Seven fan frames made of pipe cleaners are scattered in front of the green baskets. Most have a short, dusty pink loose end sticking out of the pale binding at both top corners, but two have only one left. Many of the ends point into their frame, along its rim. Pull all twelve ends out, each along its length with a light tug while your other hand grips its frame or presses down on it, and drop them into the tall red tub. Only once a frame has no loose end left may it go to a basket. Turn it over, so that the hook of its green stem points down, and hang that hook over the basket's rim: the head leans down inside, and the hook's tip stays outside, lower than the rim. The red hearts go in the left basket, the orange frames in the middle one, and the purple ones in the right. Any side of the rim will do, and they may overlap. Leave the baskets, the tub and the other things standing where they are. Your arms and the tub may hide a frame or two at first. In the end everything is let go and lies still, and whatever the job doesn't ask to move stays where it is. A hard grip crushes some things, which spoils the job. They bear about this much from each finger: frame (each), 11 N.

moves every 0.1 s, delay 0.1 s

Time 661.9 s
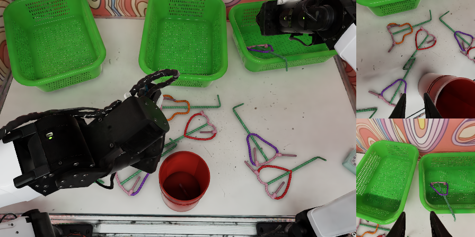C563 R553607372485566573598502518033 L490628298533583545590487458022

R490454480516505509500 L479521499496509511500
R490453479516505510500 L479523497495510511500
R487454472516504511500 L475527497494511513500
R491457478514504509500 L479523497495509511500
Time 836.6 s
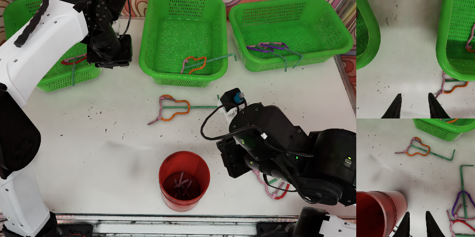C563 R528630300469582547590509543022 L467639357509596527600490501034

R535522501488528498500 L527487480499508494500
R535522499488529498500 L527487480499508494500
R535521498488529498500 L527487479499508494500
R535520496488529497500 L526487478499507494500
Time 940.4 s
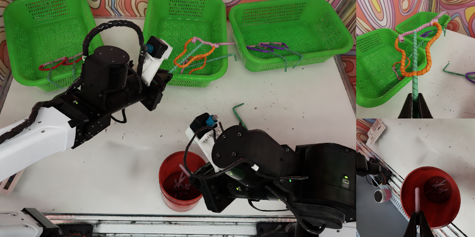C563 R509625279443580518572539557005 L498627340568539562567503426007

hold
hold
hold
hold
R500500500499500500530
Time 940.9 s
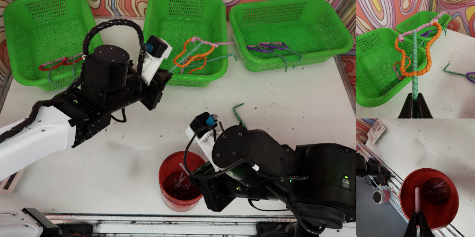C563 R509625279443580519572538558005 L498627340568539562567503426007

R500500500499500500530
R500500500499500500517
hold
hold
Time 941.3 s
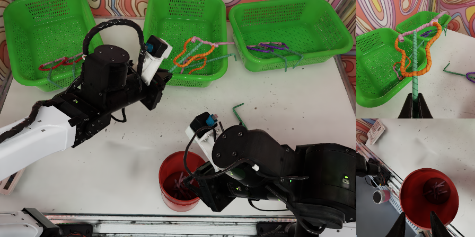C563 R509625279443580519572538558034 L498627340568539562567503426007

hold
hold
hold
R500498500 L498503499501503503500
R500496500 L497507498501506506500
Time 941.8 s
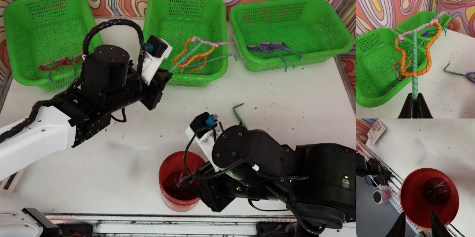C563 R509625279443580519572538558034 L498627340568539562567503426007

R502494505 L494510496502511511500
R504491509499499501500 L492513494503516514500
R508491517499498502500 L491512491504520515500
R510492520499496502500 L491512489504522515500
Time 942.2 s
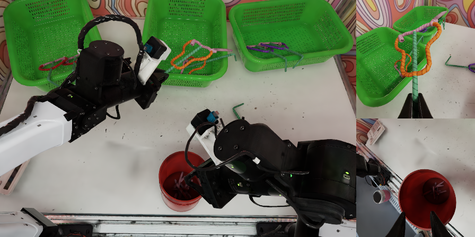C563 R509624281443580519572539557034 L495628341569544558560511420007

R513493521499494504500 L492511486504524515500
R514492520499493505500 L492511484504525514500
R515491519500491507500 L491511481505527512500
R516490517501490508500 L489512478504527511500
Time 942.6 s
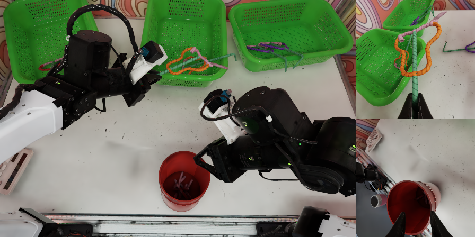C563 R515624291440578518572542556034 L490630340573550546541523412007

R517489516503490510500 L489513473504528508500
R517488514504490511500 L490512470503529506500
R511491506503491509500 L495510473501523503500
R508493504504491508500 L496509471500522500500
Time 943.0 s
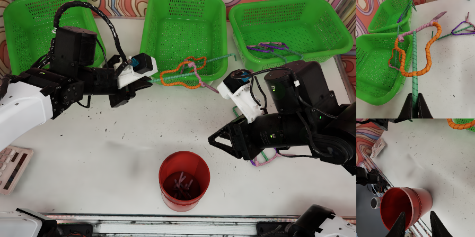C563 R522621300434572519567546558034 L484632337578554532518531406007

R505495503504492508500 L497508470499521498500
R506495505504493508500 L495508470499519497500
R503495504504495507500 L498506476498515497500
R496497501503495506500 L500503478498513496500
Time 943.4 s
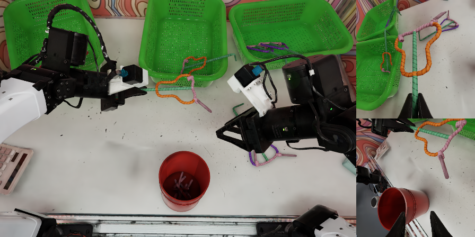C563 R525620303429568519562548562034 L481633332582553521502533406007

R491500499502496504500 L500502480498511496500
R490502500502497504500 L499501482498509496500
R490503501502497503500 L498500484498509496500
R490504502501498503500 L499499484498508495500
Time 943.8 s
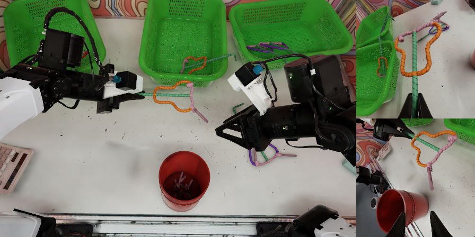C563 R524621304427565519559548565034 L480633329585551514495535406007

R490504502500499503500 L498499484498508495500
R491504502 L500499485498507496500
R493503501 L501500486497506497500
R495501500 L502501488496505497500
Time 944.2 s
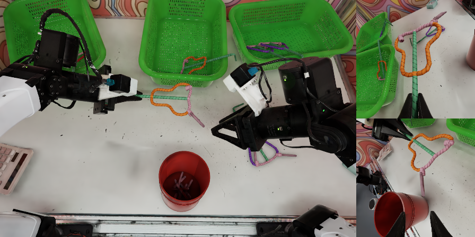C563 R522622305426564519558547567034 L479633328587548511491537408007

R496501499 L502501489496503498500
R497501499 L501501490495502498500
R498501499 L501501491495502498500
R498502499 L501501492496502498500
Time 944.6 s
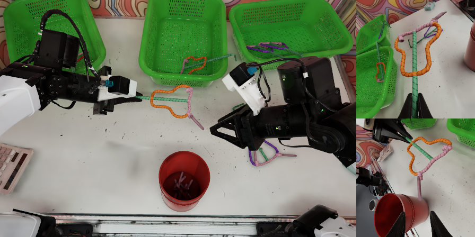C563 R522622306425563520558547567034 L479633327587548509490537408007

R498501498 L501501494497501499500
R499501498 L500501497
L500502498
hold
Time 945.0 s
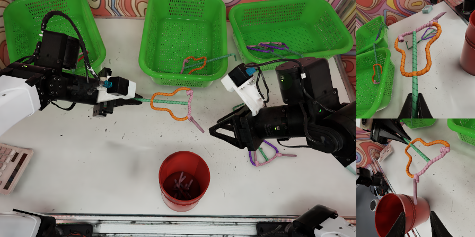C563 R521622305425563519557549566034 L480633325588547507489534407007

hold
hold
R495501502499500501500
R489503504498501502500
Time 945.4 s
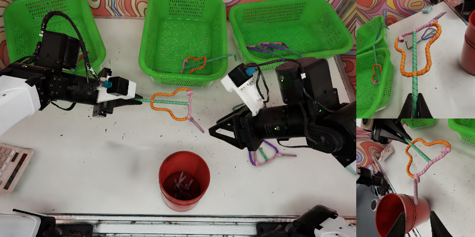C563 R521622305425563518557549566034 L480633325588547507489534407007

R485505505497501502500
R485506506497501502500
R490503506
R492502505
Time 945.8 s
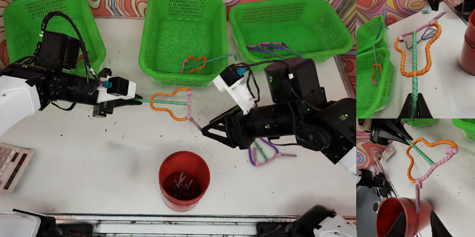C563 R517624306424563516556552564034 L479633325588547506489534407007

R493502504
R493503503
R494505504
R494506505
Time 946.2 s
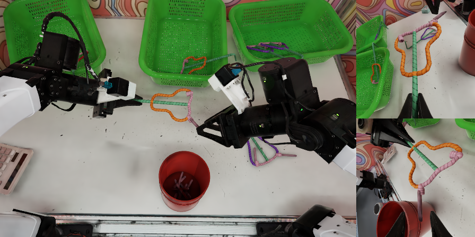C563 R515625306423561515555554564034 L479633325588547506489534407007

R495505506
R495505506502502499500
R498503505502502499500
R499502505502502499500
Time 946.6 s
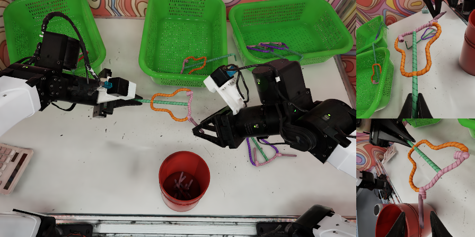C563 R513626307422561515555554564034 L479633325588547506489534407007

R500502505502502498500
R501502504502502498500
R501502504501502498500
R501502504
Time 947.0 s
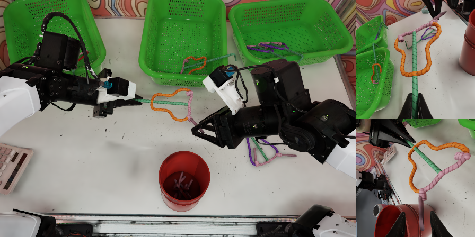C563 R512626307422561515555554564034 L479633325588547506489534407007

R501501503
R501500502
hold
hold
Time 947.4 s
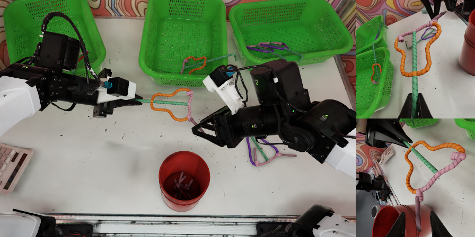C563 R513627308423562517556553564034 L479633325588547506489534407007

hold
hold
R499499500500500500472
R499499500500500500472
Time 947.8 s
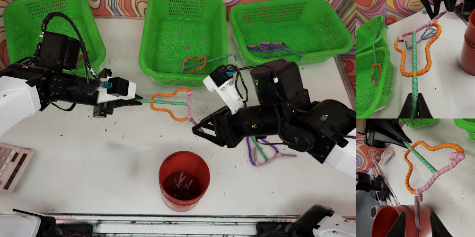C563 R513627308424562517557552564026 L479633325588547506489534407007

R500499500500500500487
hold
hold
hold
R500499500500500501506
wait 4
R503499497
R507500493
R511501488
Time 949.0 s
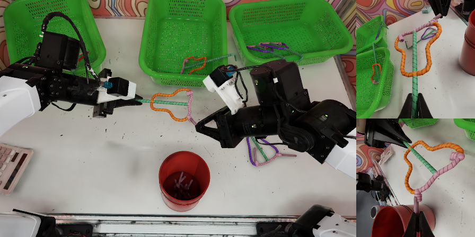C563 R513627308424562517557552563005 L480633325588547506489534407007

R515503483
R518505480 L498501502
R519509480498499498500 L496503504
R520512480496499497500 L494504506500497502500
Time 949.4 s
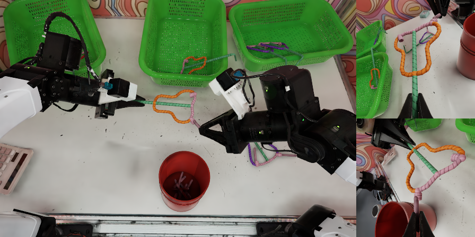C563 R515625305421558519554552566005 L481632323590544503487534407007

R517515483495500495500 L492505507501496503500
R518516484495500495500 L491506509501496504500
R518517483494500494500 L490507510501495505500
R519518482494500494500 L490508510501495505500
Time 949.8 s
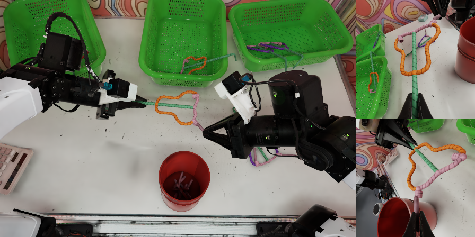C563 R516624303420556520553552567005 L483631322591542501485534407007

R520518481494500494500 L489508511501494506500
R520519481493500493500 L488509512501494506500
R515515485495499495500 L493505507501497503500
R508512490497499496500
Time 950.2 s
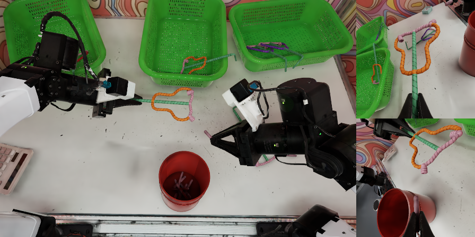C563 R521626299422559519555552565005 L479633325588547507489534407007

R506510492498499497500 L503500499
R504508493498498498500 L503499498
R504508495 L503499498
R503508495 L503499498
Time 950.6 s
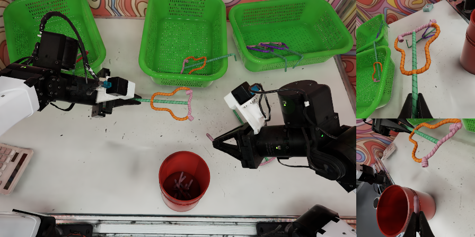C563 R522627298422560518556553564005 L479633325588548508490534407007

R503508495 L503499499
R503506496 L502499499
R502504497 L502499499
R501501498 L502498499
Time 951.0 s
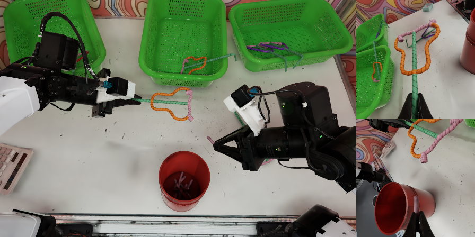C563 R522629297423562517556553564005 L479633325588548508489534407007

L501498499
L501498500
hold
hold
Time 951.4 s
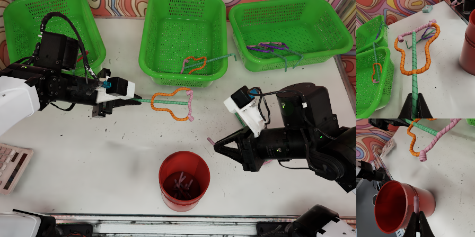C563 R522629297423562516556553564005 L479633325588547507489534407007

hold
hold
R504496499 L501498508500499502500
R509491497 L501496515500498504500
R511486494501499499500 L502494529499496507500
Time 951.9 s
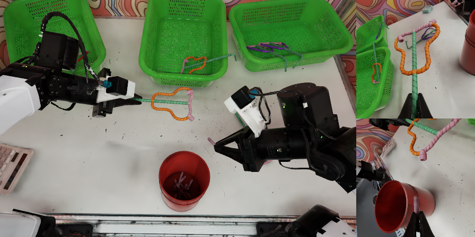C563 R523629297423562516556553564005 L479633326588547507489534407007

R510481491 L501494537499495510500
R507480492502497499500 L499498535498494511500
R501484492502496499500 L496501535496492512500
R495489492501495498500 L495502536495491513500
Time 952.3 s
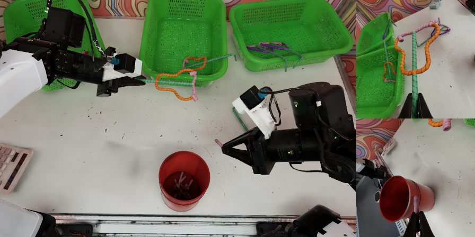C563 R526625295424563516556552565005 L481629337586550510489536407007

R493492494501496498500 L495502531495492512500
R489492494502495497500 L494504533496492513500
R487493496503496496500 L494506534495491514500
R489494499503498497500 L494507527495492512500
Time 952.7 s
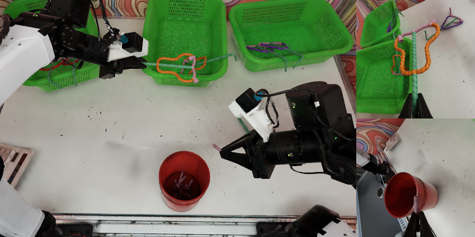C563 R524624291424564511552551568005 L481627349581558514491534406007

R488494500503499497500 L495509528495492513500
R487494500503499497500 L495511528494492514500
R482492497504497497500 L497511535495492516500
R480490497504497497500 L497515535495491517500
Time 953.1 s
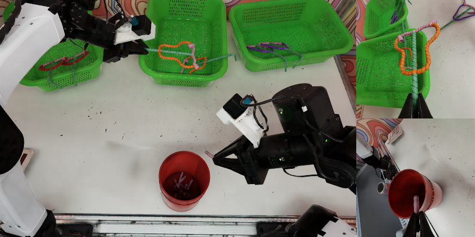C563 R520625288426567506550548572005 L482627360574565517493533406007

R479489497505498498500 L496519529494491518500
R479489498505499498500 L496521526494491518500
R479489497506499499500 L497523522494491518500
R478489497506499499500 L498524520494490518500
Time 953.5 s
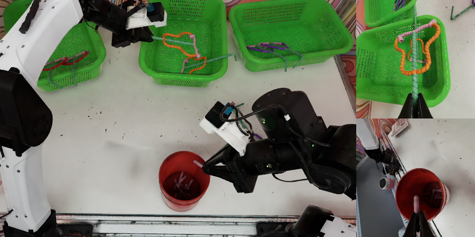C563 R515624283428570501545545577005 L484629372565574520493532405007

R479495497506500500500 L498532515494490517500
R479502497506500500500 L497539512495491516500
R485502502505502501500 L494533505495492513500
R490502506503503501500 L492530504497494510500
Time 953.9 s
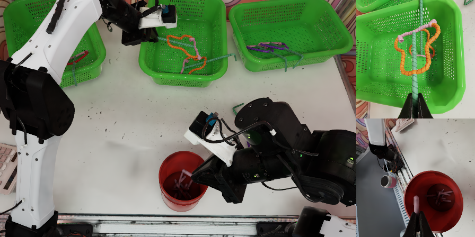C563 R509624279429571500541541581005 L486636376554581521494528404007

R494501509502505501500 L491527503499495507500
R495500508502504501500 L492523503499496505500
R496500507501504500500 L493518503501496504500
R496500506501503500500 L495507507504496503500
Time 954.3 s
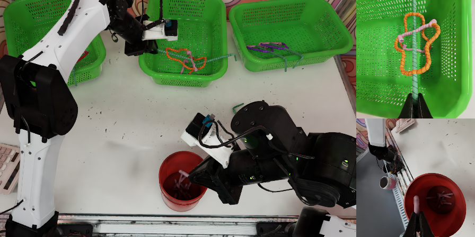C563 R508625279429570501542540582005 L485646376550585517495523403007

R496500505 L495508505504496503500
R497499503 L495503505504497502500
R498498502 L495499505505497502500
R499498501 L496495505505497502500
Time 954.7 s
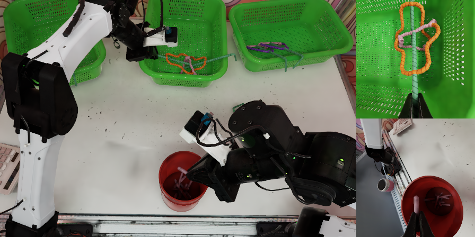C563 R508625281429571503544540581005 L485653376549586516495522402007

L495494504505497502500
L495495503504497502500
L495497503504497502500
L495496502503497502500
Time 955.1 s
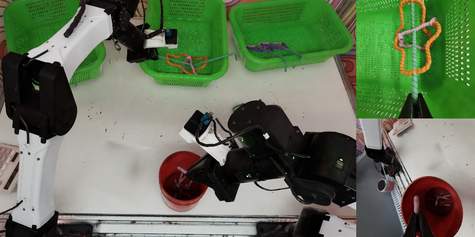C563 R507625281429571504544540581005 L485654377549585518495523403007

L495494502503497502500
L495492501503497503500
L494492501502497503500
L494492501502497503500
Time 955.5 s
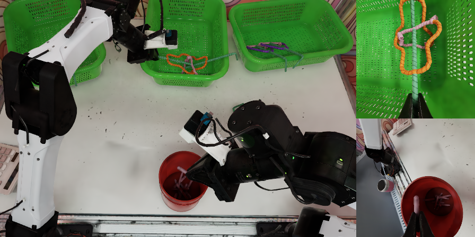C563 R507625281429571504544540581005 L485655377550585518495524403007

L495492501502497503500
L495492501502497503500
L496493500502498502500
L498494500
L500497500
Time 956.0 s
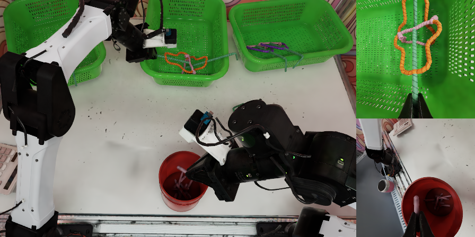C563 R507625281429570504544540581005 L484653377547586521497525403007

hold
hold
hold
R500500499500500500517 L501501500500500499528
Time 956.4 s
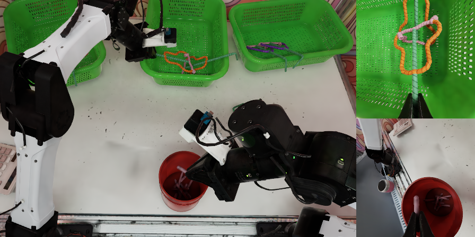C563 R507625281429570504544540581005 L484653377547586522497526403007

R500500499500500500517 L501500500500500499528
R500500499500500500512 L501501500500500499516
L501501498
L500501498
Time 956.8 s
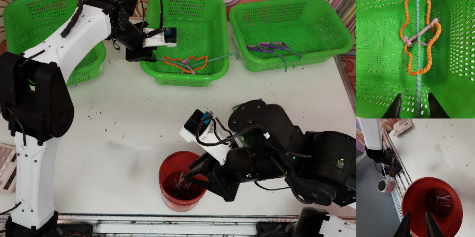C563 R507625281429570504544540581022 L484653378547585522498526404034

L500501498
L500501498
L500501498
L500496498
L500491498
L498481497
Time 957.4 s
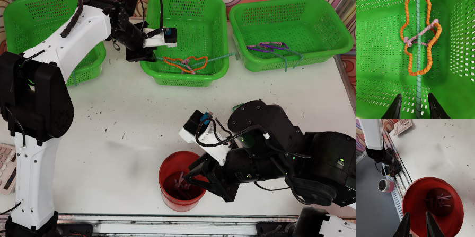C563 R507625281429570504543540581022 L484653378547585522498527404034

L495472496
R501499501 L495467498
R501497502 L495467499
R503494508502502499500 L494461495499495498500
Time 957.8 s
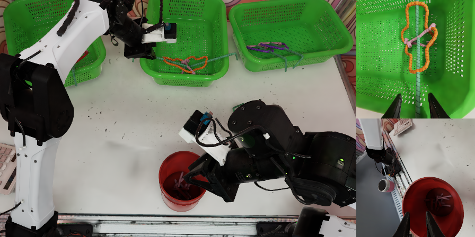C563 R507625281429570504543540581022 L484647376547586521498525403034

R506490515504504498500 L493455493498490497500
R505492515505504498500 L493464493497490497500
R509497522507505496500 L494467494497485496500
R512502528508505494500 L496472495497480495500
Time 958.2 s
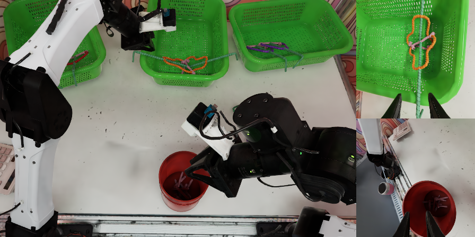C563 R508621283429570507545538581022 L483637374548585523505524403034

R518506534508507492500 L496476495496475493500
R520508535508507490500 L495479497497472493500
R524514531506507487500 L496479501498471492500
R526519530504508485500 L496479504500471491500
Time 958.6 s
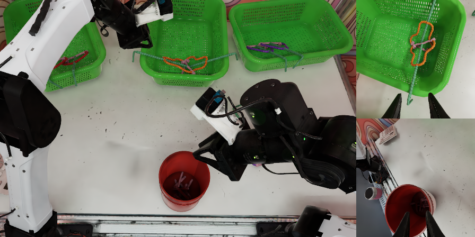C563 R513622293434573518554530578022 L482630370547584528527516405034

R531525527502508484500 L494477506501471490500
R535529525500509482500 L492476506502470490500
R526522516499506486500 L494480509503478493500
R528525512497505485500 L493480508504478493500
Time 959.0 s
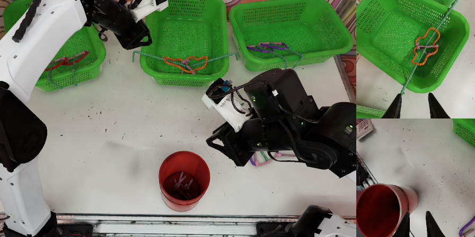C563 R521627301447581525566521572022 L482625368546581537552510415034

R532528511495506484500 L492480507504478492500
R528524510496505487500 L492485506503481493500
R532527509494506485500 L492480507504480492500
R536529507493506484500 L492478507505479490500
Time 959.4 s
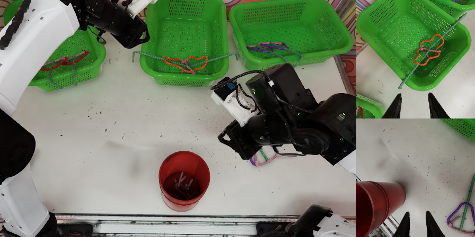C563 R529633305458587526573515566022 L481621367544578544567504426034

R532527504493505485500 L493482506505482492500
R536528503492505485500 L493481506505481491500
R540530501490505484500 L493479507506480490500
R536529499490504485500 L494482507505482491500
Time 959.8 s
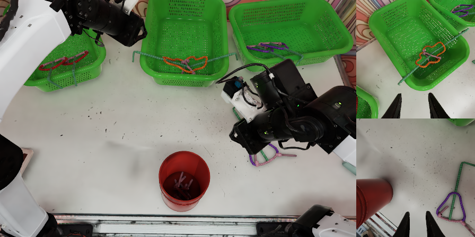C563 R537637308470592524579510560022 L479617365543574552578498438034

R540531497488504484500 L494481506505482490500
R542532494487504484500 L495480506506481488500
R540529493487504486500 L495483505505483489500
R543531491486504486500 L495481505505482487500
